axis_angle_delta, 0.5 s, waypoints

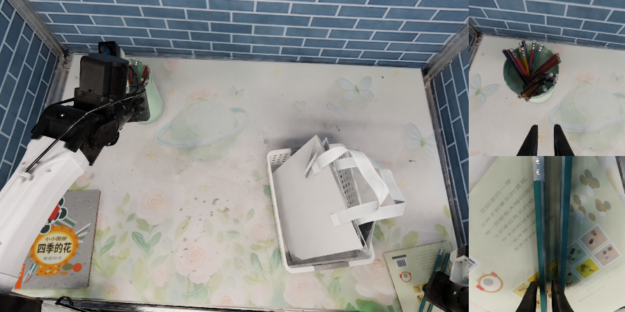R 118 -476 23, 8 -5 -100, -47 -88 0, 15. L 481 239 223, 68 10 -73, 15 -99 1, 16. Camera 147 -1 796, 34 1 -94, 6 -100 1

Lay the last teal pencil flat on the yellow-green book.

right position: 0.0 -0.1 5.0; rotation: -0.54 -0.84 -0.07 4.4; gripper: 1.5
left position: 2.1 3.3 -0.6; rotation: -0.01 0.28 -0.96 9.6; gripper: 1.6
